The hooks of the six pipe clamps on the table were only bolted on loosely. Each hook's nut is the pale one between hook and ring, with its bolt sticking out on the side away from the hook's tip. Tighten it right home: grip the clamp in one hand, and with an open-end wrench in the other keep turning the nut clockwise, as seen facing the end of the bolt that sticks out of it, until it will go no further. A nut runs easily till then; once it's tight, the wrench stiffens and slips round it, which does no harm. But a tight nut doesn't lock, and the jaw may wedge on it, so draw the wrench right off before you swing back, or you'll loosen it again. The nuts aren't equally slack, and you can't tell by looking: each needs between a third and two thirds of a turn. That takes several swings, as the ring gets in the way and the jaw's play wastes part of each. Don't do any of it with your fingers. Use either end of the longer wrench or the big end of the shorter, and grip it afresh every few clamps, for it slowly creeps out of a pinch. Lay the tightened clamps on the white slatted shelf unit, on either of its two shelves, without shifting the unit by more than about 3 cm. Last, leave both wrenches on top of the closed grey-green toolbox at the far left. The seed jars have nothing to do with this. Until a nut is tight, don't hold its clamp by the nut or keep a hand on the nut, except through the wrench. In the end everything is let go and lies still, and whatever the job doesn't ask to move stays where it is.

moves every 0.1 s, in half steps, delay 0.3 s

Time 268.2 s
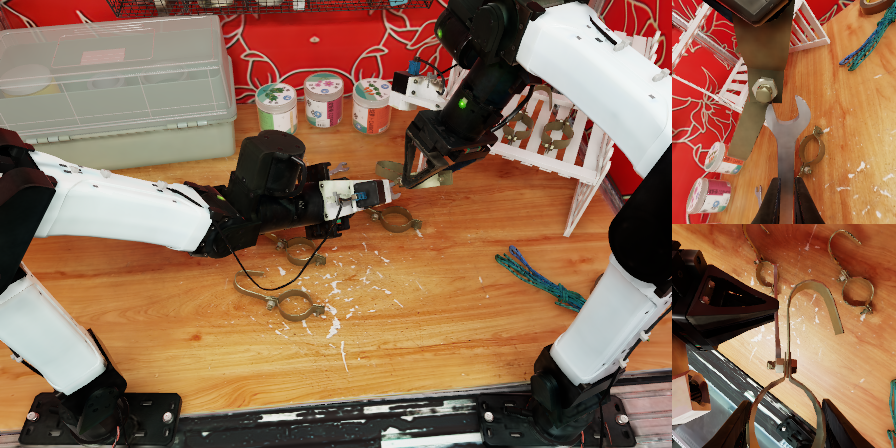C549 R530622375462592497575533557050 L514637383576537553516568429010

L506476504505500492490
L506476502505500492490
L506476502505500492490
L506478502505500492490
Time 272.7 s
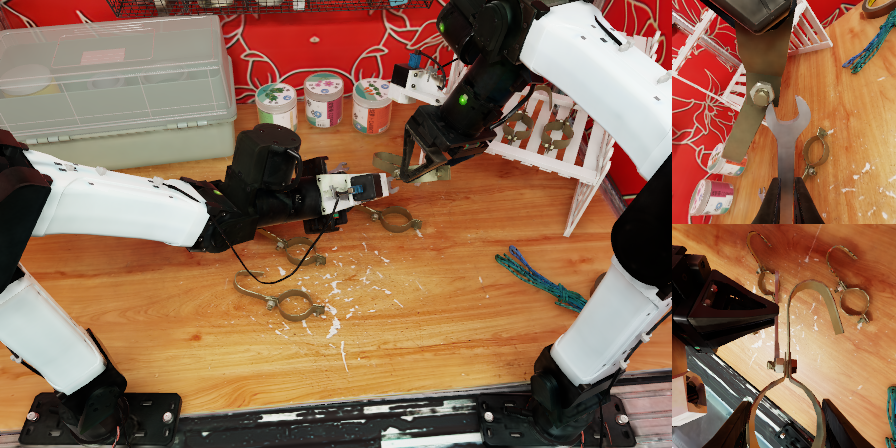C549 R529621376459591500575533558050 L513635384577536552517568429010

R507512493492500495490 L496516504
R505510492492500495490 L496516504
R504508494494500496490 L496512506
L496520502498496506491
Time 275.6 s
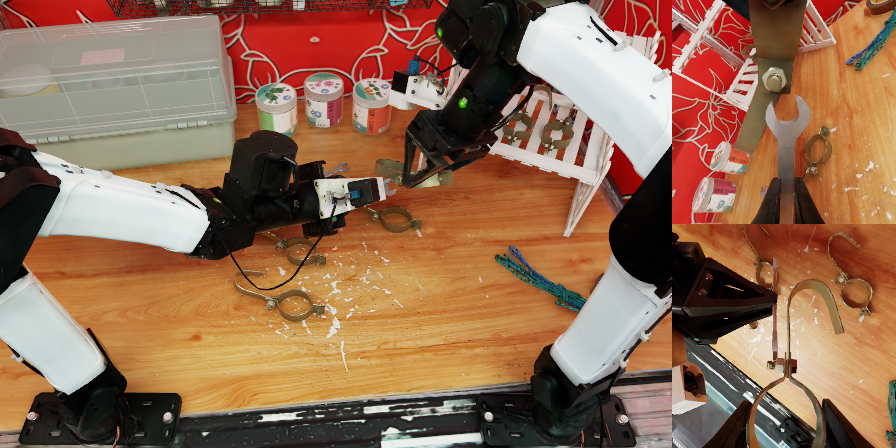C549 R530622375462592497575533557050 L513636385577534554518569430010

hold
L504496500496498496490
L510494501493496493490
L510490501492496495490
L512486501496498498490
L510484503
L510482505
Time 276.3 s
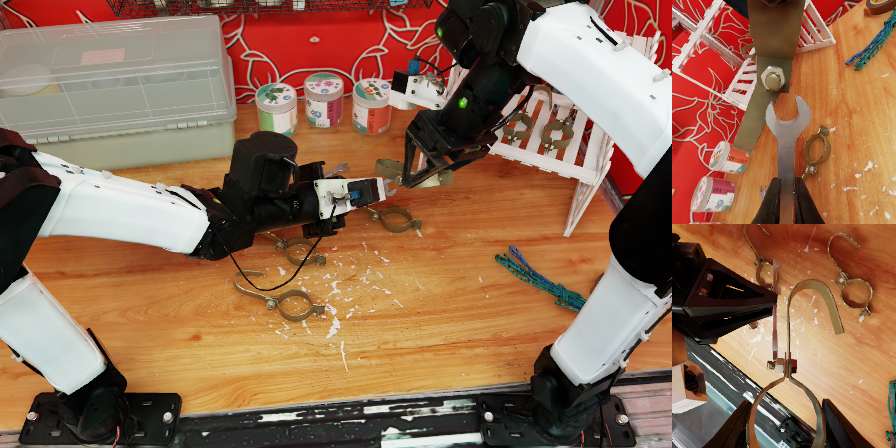C549 R530622375462592497575533557050 L513637385577534554519569430010

L507482507494494496490
L507482509491492491490
L505482508485490489490
L505484508483490487490
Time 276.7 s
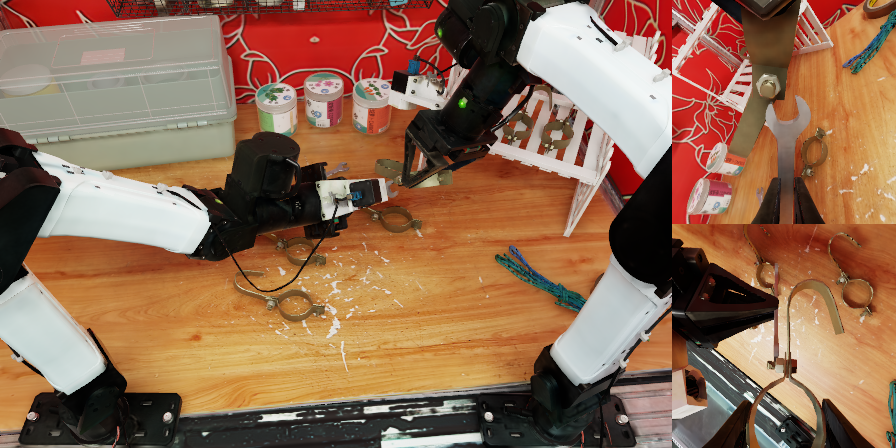C549 R530622375461592497575533557050 L514637384578534553519568429010

L505484508494494496490
L505484508508500503490
L505484508517504509490
L505486508523506514490
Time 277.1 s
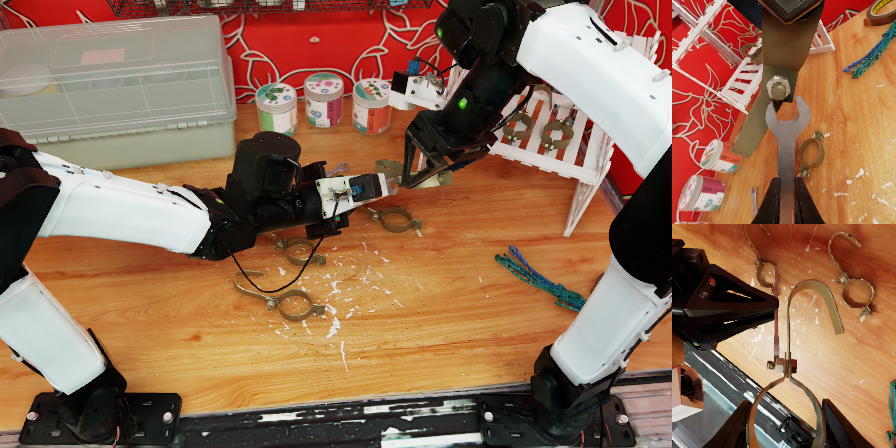C549 R530622375461592497575533557050 L514637384577534553523563426010

L505484508512502505490
L505482508498496498490
L505482508489492489490
L505482508481490486490
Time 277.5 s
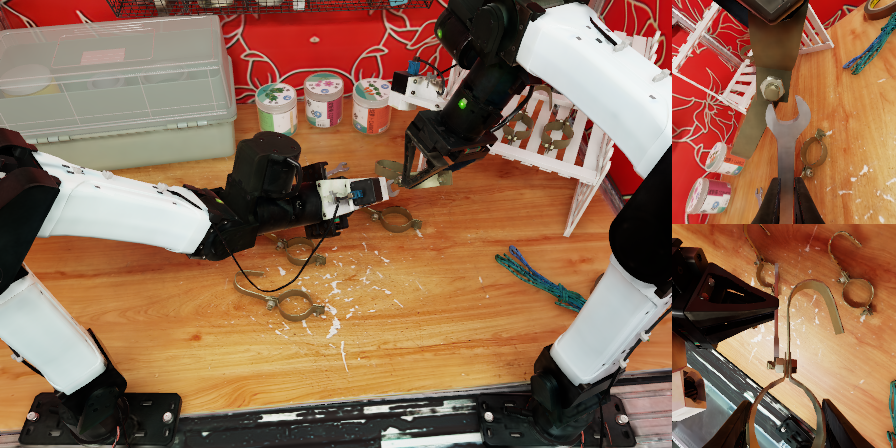C549 R530622375462592497575533557050 L514637384577534553519568429010

L507482507491494493490
L507480507502498500490
L507480507506498502490
L505482506
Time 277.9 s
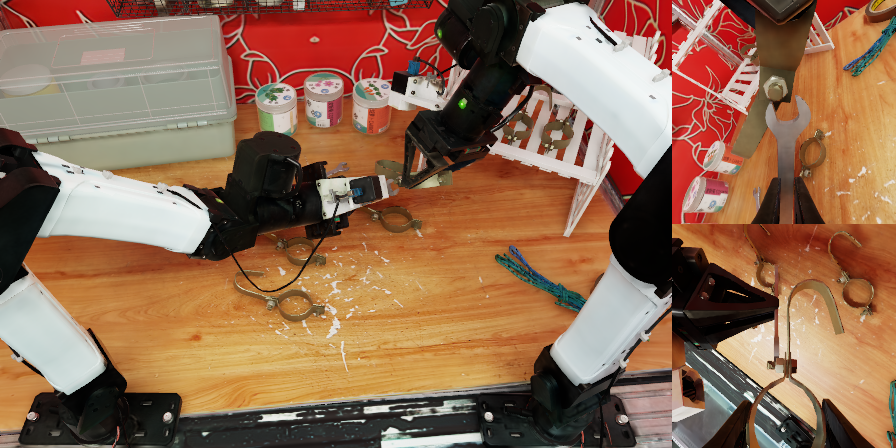C549 R530622375462592497575533557050 L514636384577534553521565427010

L505482506
L505482506
L505482506
L505482506
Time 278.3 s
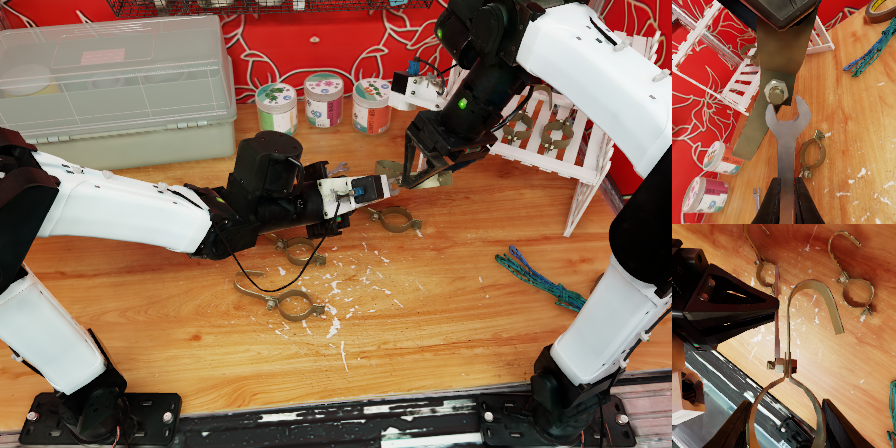C549 R530622375462592497575533557050 L514636384577534553521566427010

L503482506
L502490504
L500494504
L500496502
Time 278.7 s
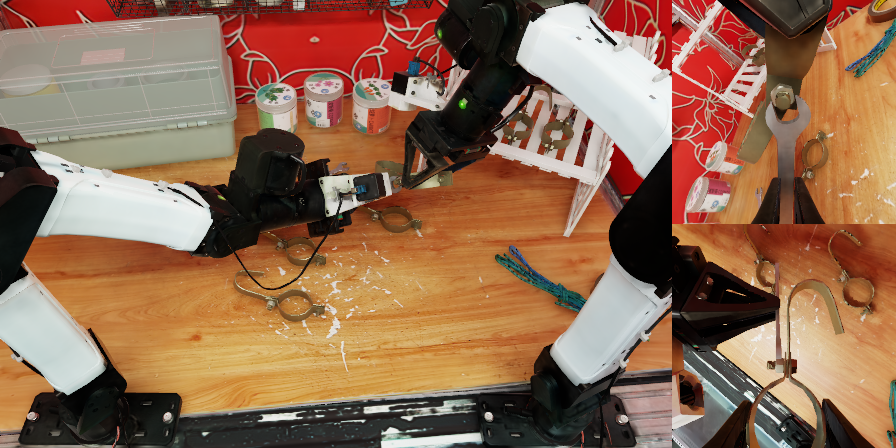C549 R530622375462592497575533557050 L515635384577534554521566428010

L500494502
L500496502
L500494502
L500496502
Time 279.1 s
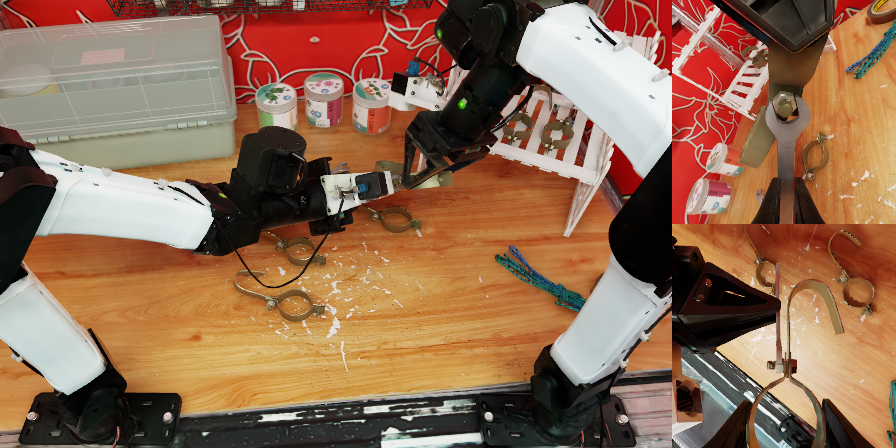C549 R530622375462592497575533557050 L515635384577535554521566428010

L500496502
L500496502
L500496502
L500496500
L500496500
L502494500498500496490
L502492498
L506490497496498496490
L508486495496498496490
L506486498500500498490
L502490500504502500490
L502486502512506505490
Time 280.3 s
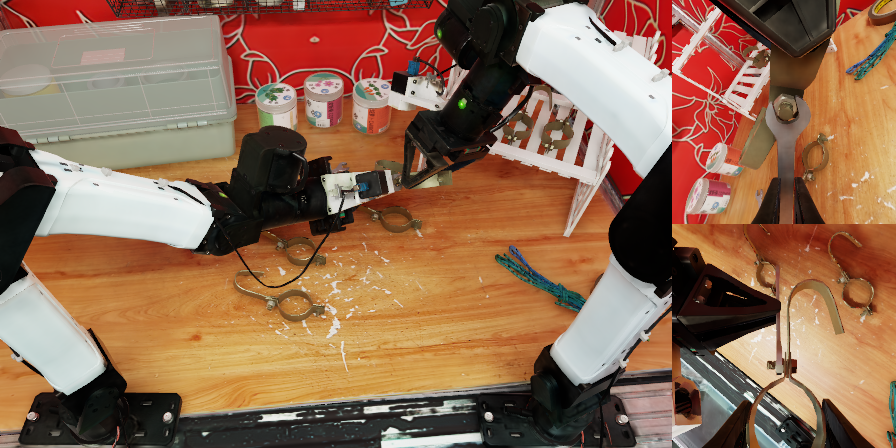C549 R530622375462592497575533557050 L515634384577534554521566428010

L502484504517508509490
L502480506527512516490
L501478508534516521490
L499474510540518525490
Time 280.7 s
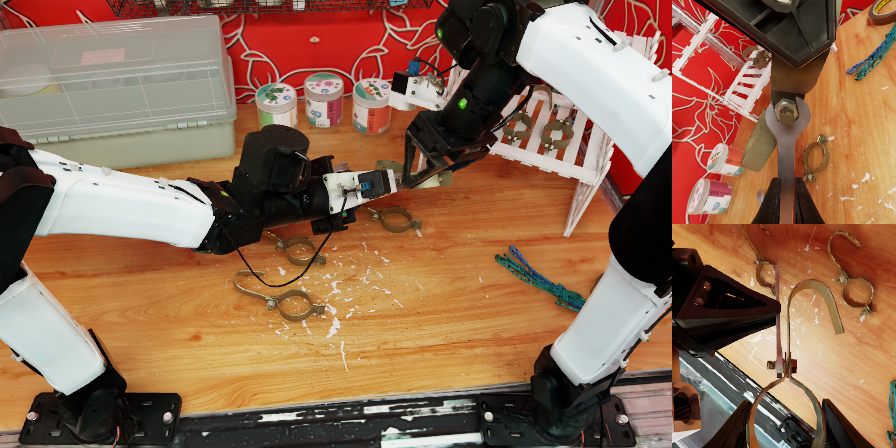C549 R530622375462592497575533557050 L516634384577535554521566428010

L499472512542520528490
L501472510544522528490
R496498500 L501472508544524528490
R496498498 L502474504538520523490
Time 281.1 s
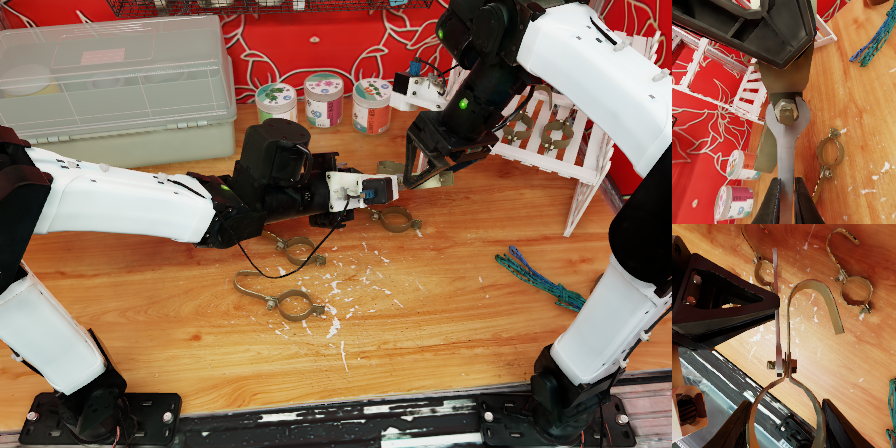C549 R531623375462592497576533556050 L516632386576535555509578438010

R496498498 L502478502532518521490
R496498496 L504482496523516514490
R498500496 L504488494515512509490
R498500496 L503490492508510505490
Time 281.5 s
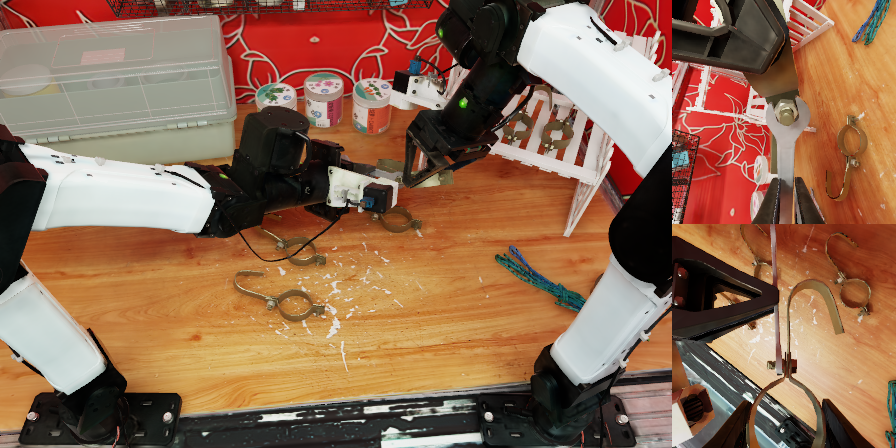C549 R531622376462592498576533557050 L515629388575535556494588453010

R498500496 L503492492506508502490
R498498496 L503492492504508502490
L503494492502508500490
L503494492502508500490
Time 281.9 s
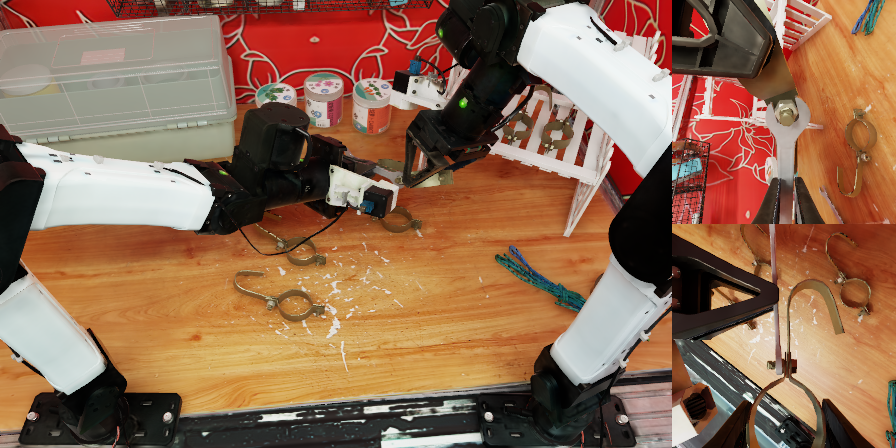C549 R531622375462592498576533557050 L516628388575534556489591459010

L504494494500506500490
L504496494
L504496496
L502496498
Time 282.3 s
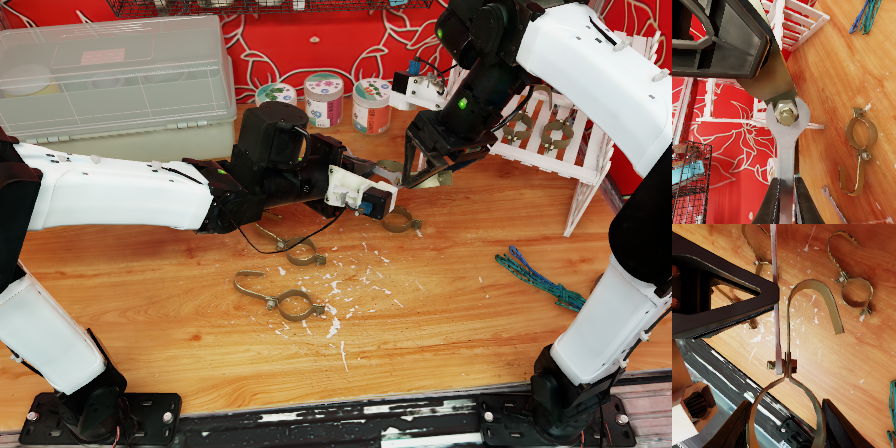C549 R530622375462592497576533556050 L515628388576534555487591461010

L502496498
L502496498
L502494498
L502496500
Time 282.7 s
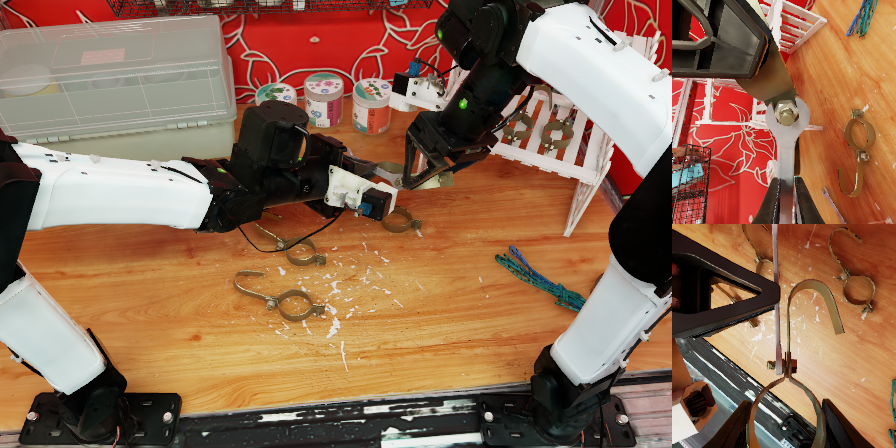C549 R530622374462592496576534556050 L516628388576535554486591461010

L502496500
L502494500
L502496500
L502496500
L500500500497498494490
L500502498491496489490
L496510500483492485490
L494516500478490480490
L490516503481490482490
L487518507487492485490
L483518511501488484490
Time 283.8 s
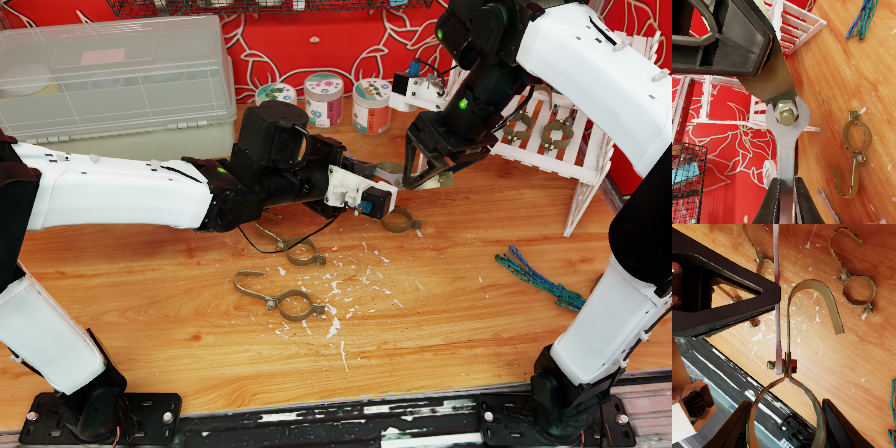C549 R530622374462592496575534557050 L516629387577536554488589457010

L481520512510482481490
R504502498 L479520514516478479490
R506502500 L478522518502488494490
R510502499496504496490 L478526524489500511490
